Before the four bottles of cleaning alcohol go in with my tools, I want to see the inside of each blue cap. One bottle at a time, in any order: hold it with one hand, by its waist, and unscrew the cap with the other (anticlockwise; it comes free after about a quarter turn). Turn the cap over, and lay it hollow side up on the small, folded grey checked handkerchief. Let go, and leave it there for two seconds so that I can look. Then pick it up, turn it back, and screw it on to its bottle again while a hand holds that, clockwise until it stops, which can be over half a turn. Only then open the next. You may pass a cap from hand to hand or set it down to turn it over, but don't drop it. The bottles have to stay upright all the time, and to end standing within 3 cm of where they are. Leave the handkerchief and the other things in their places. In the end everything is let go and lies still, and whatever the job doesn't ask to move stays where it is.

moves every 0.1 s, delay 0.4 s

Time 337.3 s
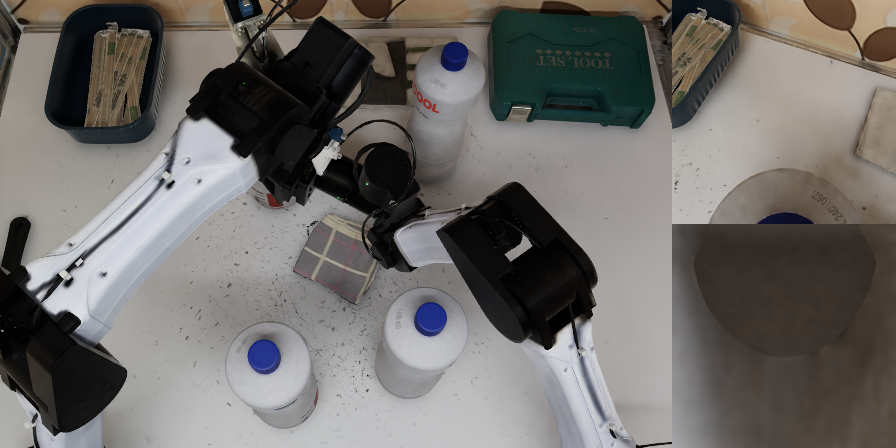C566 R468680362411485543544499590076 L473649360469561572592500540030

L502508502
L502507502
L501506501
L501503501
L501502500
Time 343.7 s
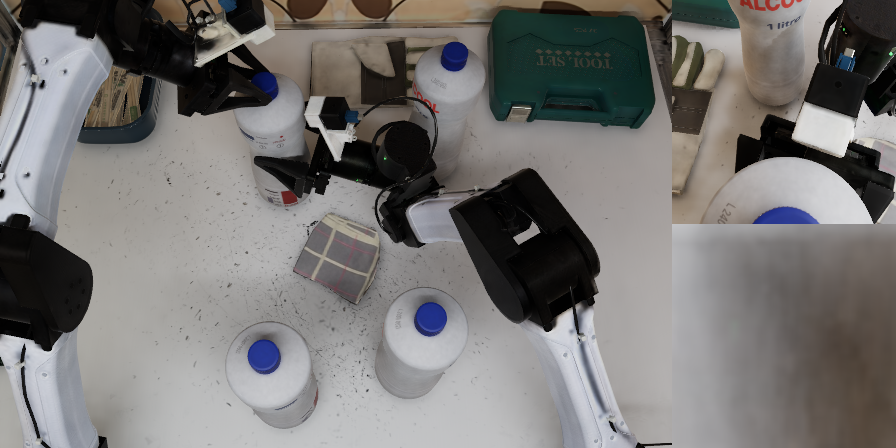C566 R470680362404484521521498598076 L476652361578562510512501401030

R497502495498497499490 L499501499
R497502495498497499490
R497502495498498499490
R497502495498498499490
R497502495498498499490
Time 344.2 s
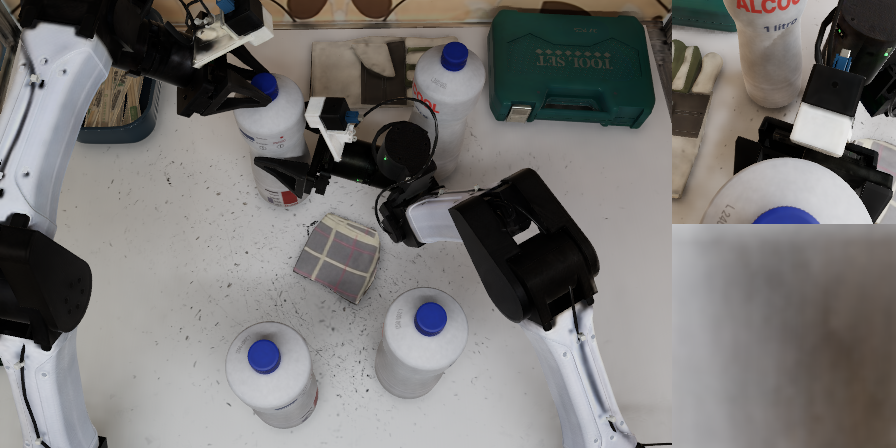C566 R470680362404484521521498598076 L476652361579561510511502401030

R498502496497498499490
R498502496498498499490
R498502496498498499490
R498502496
R498502497
R498502497
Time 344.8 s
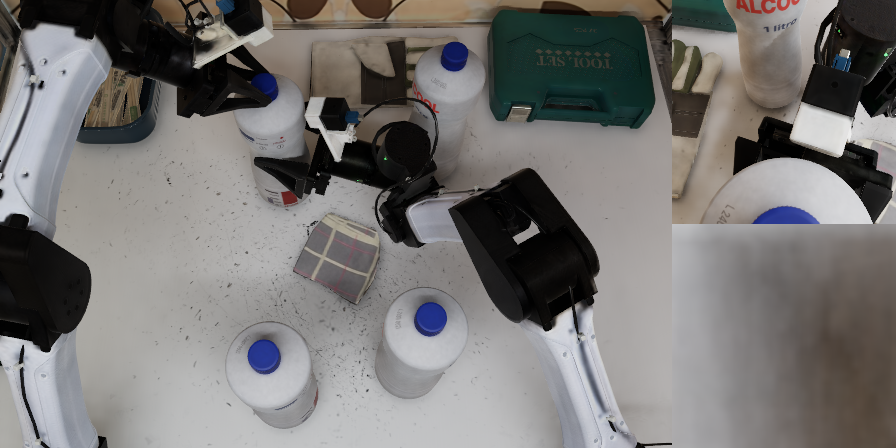C566 R470680361403484520521498598076 L476652361579561510512501401030

R498502497
R498502497
R498502498
R498502498
R498502498
R499502498
R499502498
R499501498
R499502499
R499502499
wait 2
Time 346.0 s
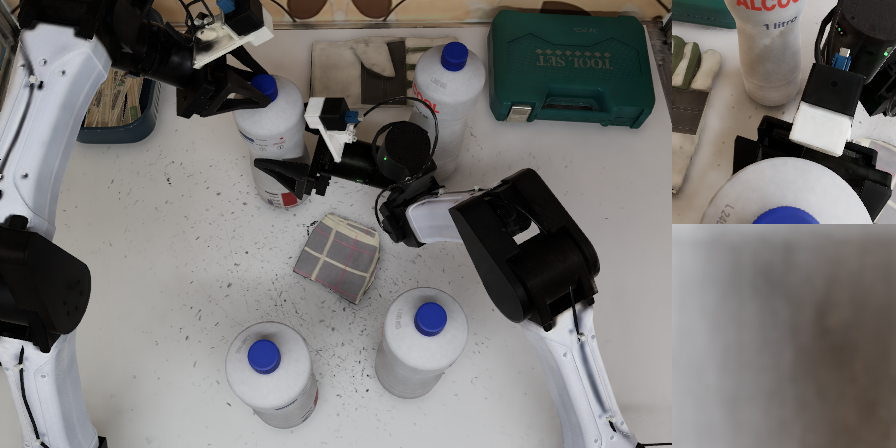C566 R470680361403484519520499598076 L476652360578562510513500401030

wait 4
R499501500499500500515
R499501500499500500515
R499502500500500500512
R501501506503504501500
R501501506504504500500
R501501506504504501500
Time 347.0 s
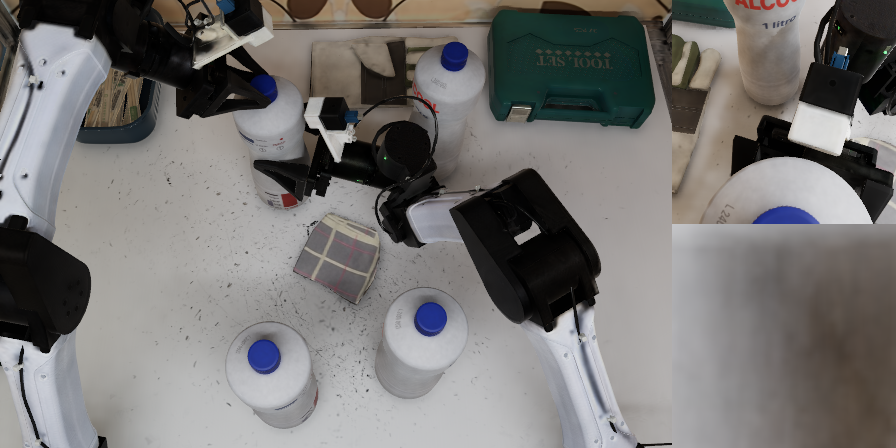C566 R470680360403485518518501598084 L476652360578562510512500401030

R505500507504504500500
R510499508504504500500
R519499506503504498500
R528499504502504497500
R540499502501504496500 L499499502
R546499501501503495500 L495499504
R546497502502503496500 L495499505
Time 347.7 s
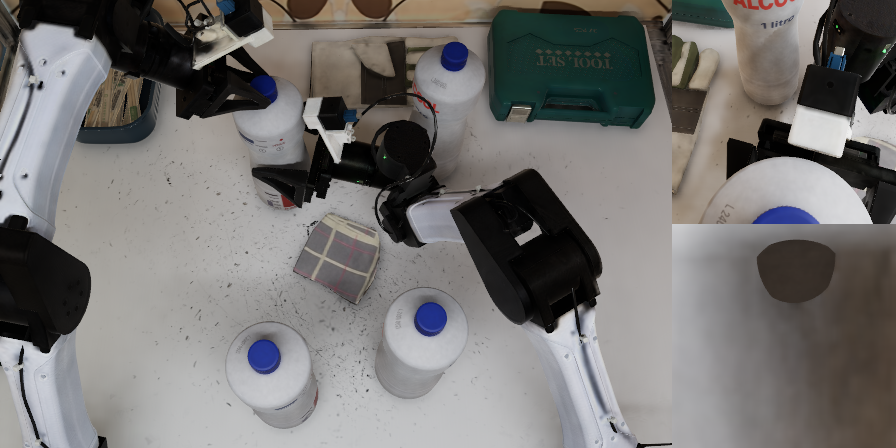C566 R470680359402486516516502599090 L476652360578562509512500401030

R541494504503503497500 L495494505
R536491507505504498500 L496490504
R532488511506506499500 L499487503
R531485516507508500500 L500484500
R530483521508510500500 L500482498
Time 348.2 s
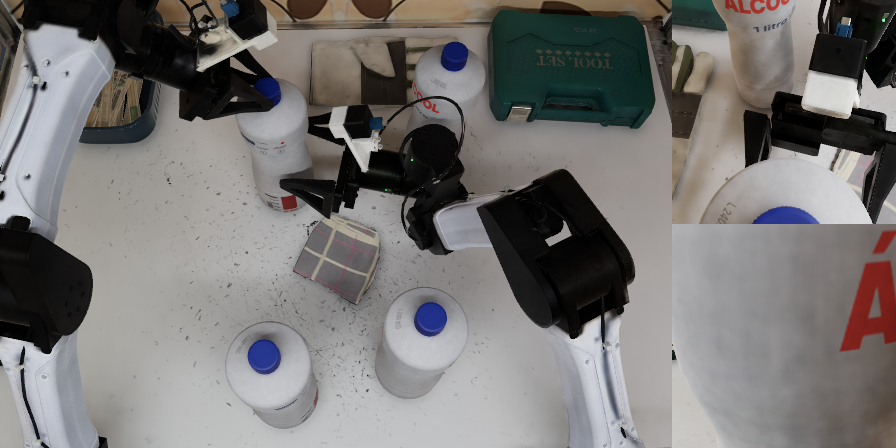C566 R480682355401492515515506599091 L476652359578562509511500401030

R530482524509512501500 L500480497
R531481528509514501500 L500478497504501499490
R532480530510515501500 L501476497504502498490
R533480532510516501500 L502474496505502497490
R530480533510516502500 L504475495505503496490
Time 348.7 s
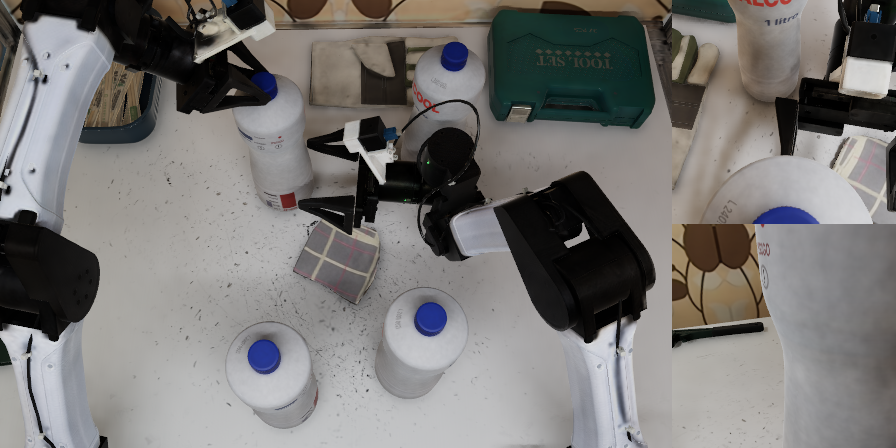C566 R484685348400497505505509599091 L475651361576564508514497401030

R526480533510516502500 L505475494505503495490
R524481534510516502500 L506475494506503495490
R524481534510516502500 L506475494506503494490
R524481534510517502500 L506475494506504494490
R524480534510517503500 L507475494506504494490
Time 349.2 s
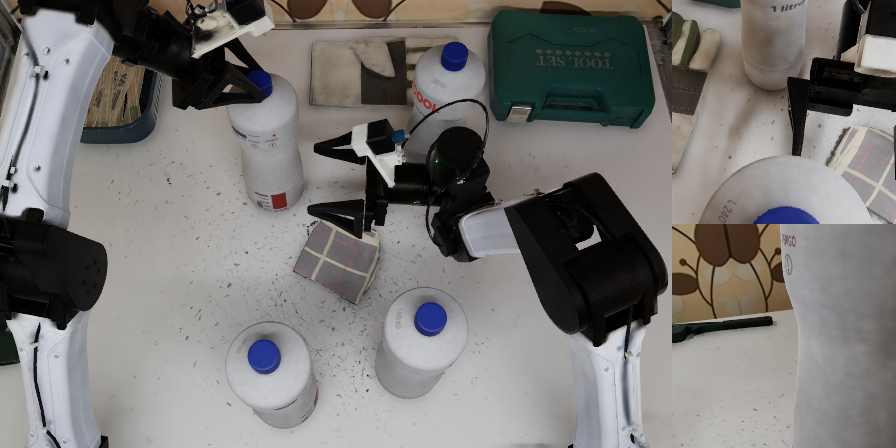C566 R487684347400498504504509600091 L474651362574567508515495401030

R520482531509515502500 L507475494506504494490
R513487524507512502500 L509477495506504493490
R505492515504509501500 L511478497507504492490
R502495510503506501500 L511480497507504493490
R500496506501503501500 L510480497506504493490
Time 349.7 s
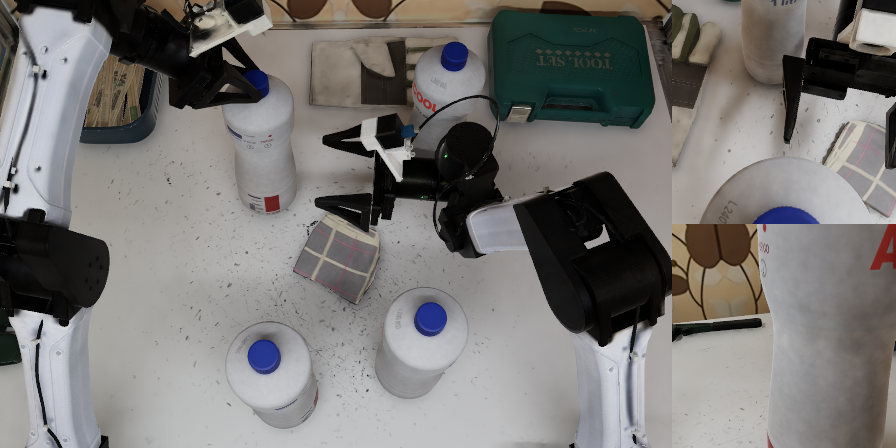C566 R490682351400497508508505600091 L473651361573568508516494401030

R499497503 L508481496505503493490
R499498501 L507483495503502494490
L505486495503502496490
L503491496
L502498498
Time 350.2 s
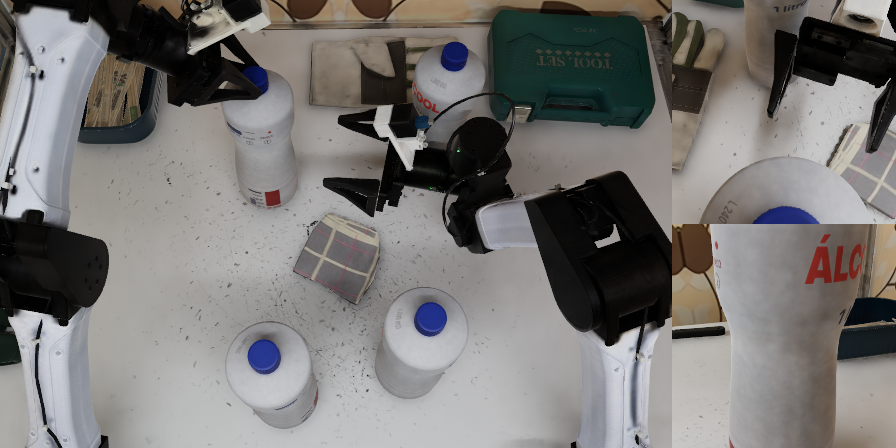C566 R493680356402496518518500598091 L474649362575566509514497401030

L500503501
L499505502
L499505502
L499505502
L499505502
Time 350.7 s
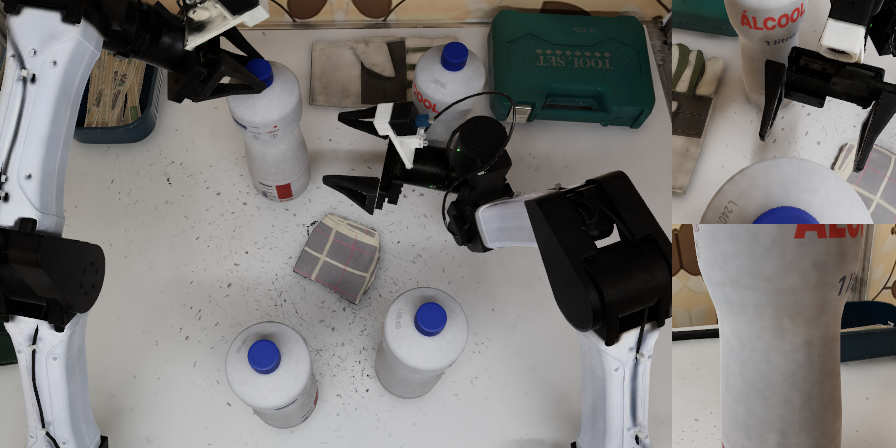C566 R493680357402495518518500598091 L475644360578562510512500401030

L499505502
L499504502
L499504502
L499504502
L499501502499491501490
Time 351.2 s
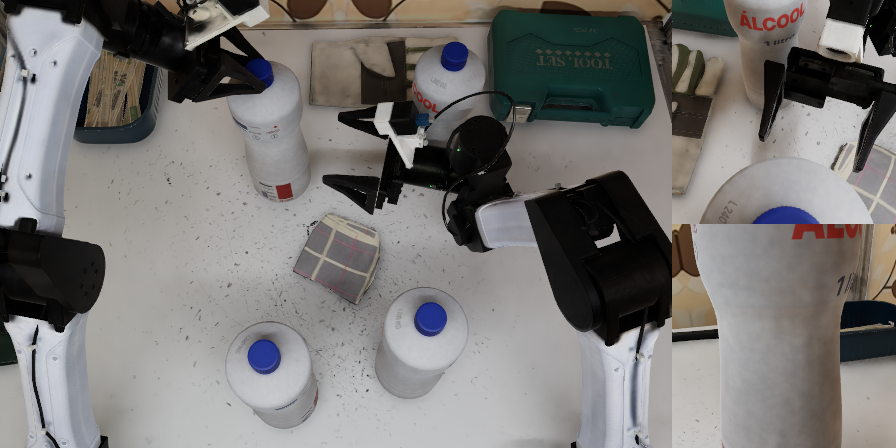C566 R493680357402495518518501598091 L475644360578562510512500401030

L499498503499484501490
L498492502500477501490
L499476505504473501490
L496470513509478500490
L493473520510484499490
L486483526508488500490
L479493528505490501490
L470495533504490502490
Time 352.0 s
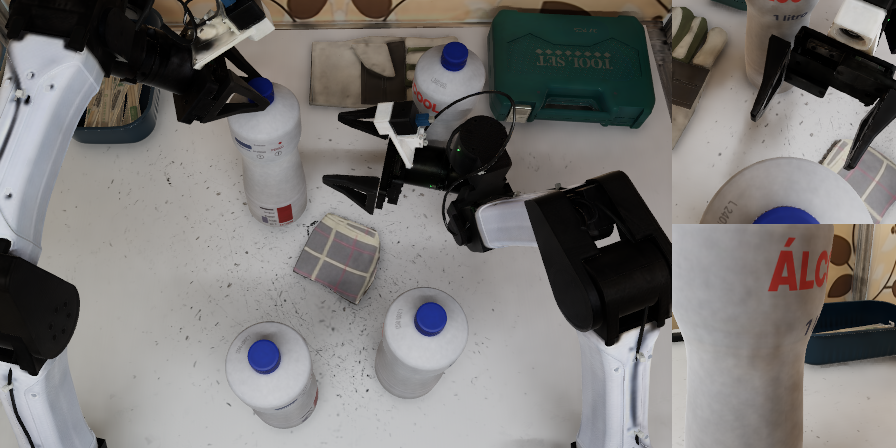C566 R493680357402495518518501598091 L475646357573565519531493405030

L467497537504490502490
L475502531503493502490
L479506525501494502490
L482505521501496502490
L486503517501497502490
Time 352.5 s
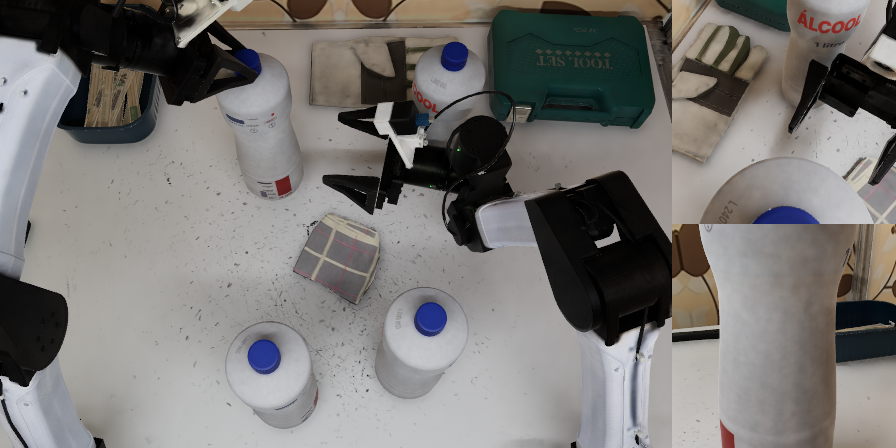C566 R493680357402495518518501598091 L470641363573562529539497408030

L487501516502497502490
L487501515503497501490
L490505512502498501490
L493509511
L496509510
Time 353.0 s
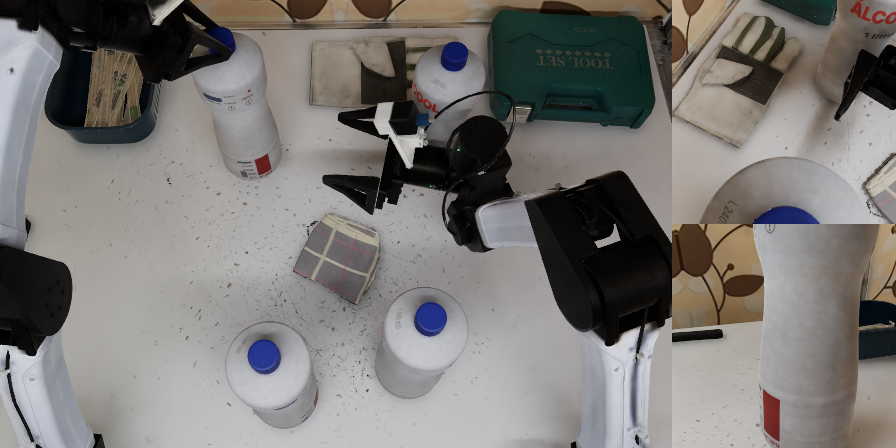C566 R493679357402495518518501598091 L463642370570563532544497410030

L497512509
L497514509
L497513509503499501490
L497507509504498500490
L497501509506498500490
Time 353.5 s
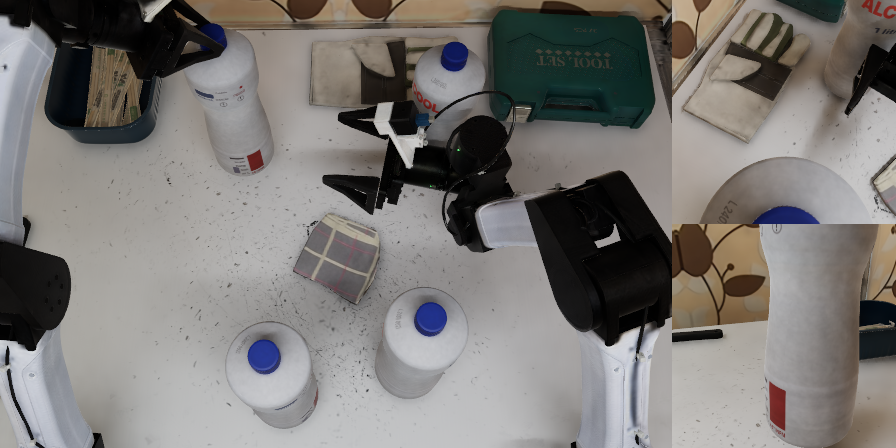C566 R493679357402495518518501598091 L461643371570564533545497411030

L497494508508498500490
L497488507508498500490
L497486505507498501490
L497486505507498501490
L496486506507498501490
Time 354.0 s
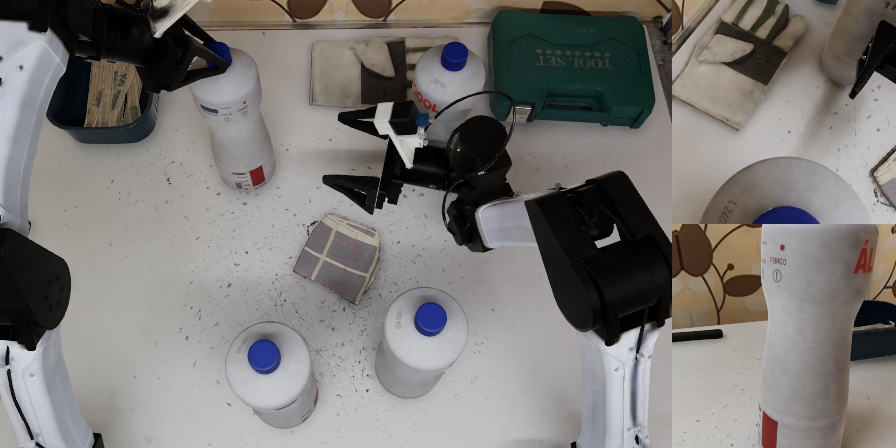C566 R493679357402495518518501598091 L461651372570565530545493411030

L497486505507498501490
L497487505507498501490
L496488503505498501490
L497492502503499501490
L497498501
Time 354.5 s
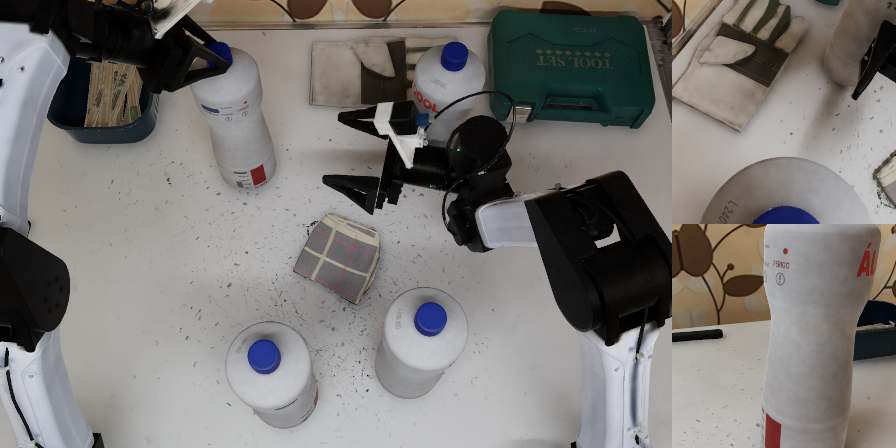C566 R493679357402495518518501598091 L461651372570564531544495411030

L497502502
L498503502
L499502501
hold
hold
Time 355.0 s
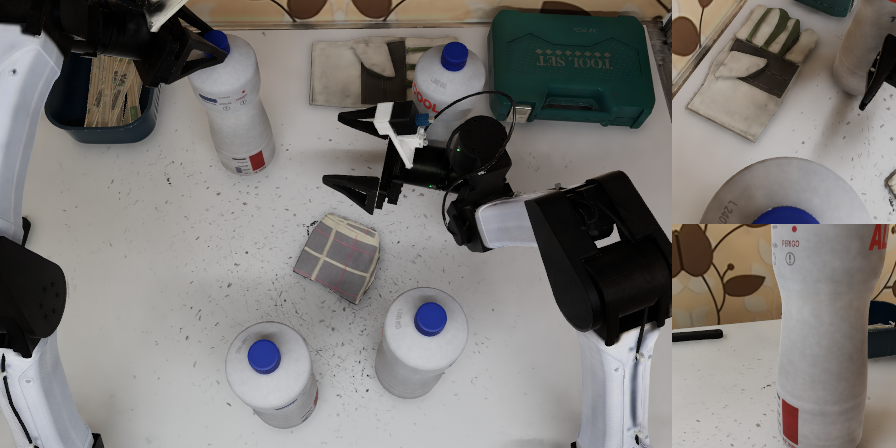C566 R493679357402495518518501598091 L461647373570563535545500411030

L501502501
L501504501
L501505501
L500506501
L501506501
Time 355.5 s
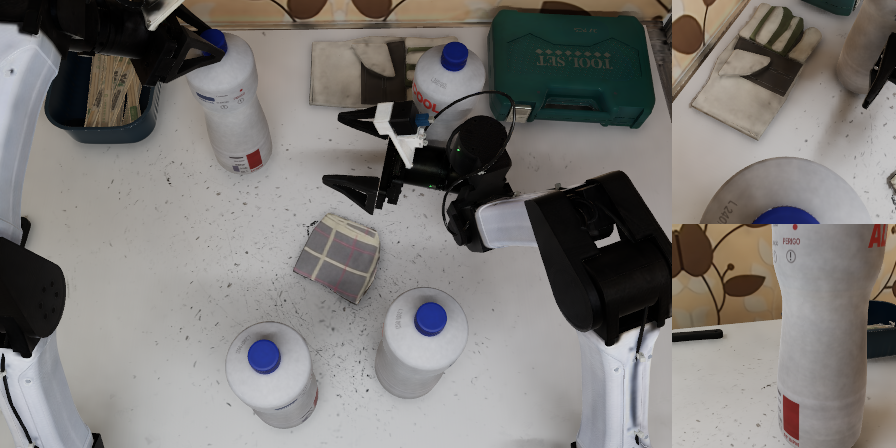C566 R493679357402495518518501598091 L460646373569563536546501411030

L501505501
L501505501
L500505501
L499507500
L497508499
L497510499
L497512499
L498509499
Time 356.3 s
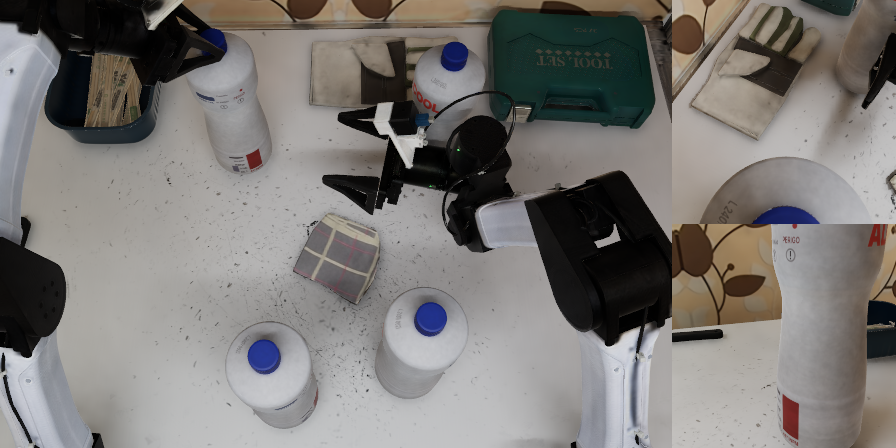C566 R493679357402495518518501598091 L460647373569563535546500411030

L499506499
L499501499503500499490
L499503498
L499505499
L500505499
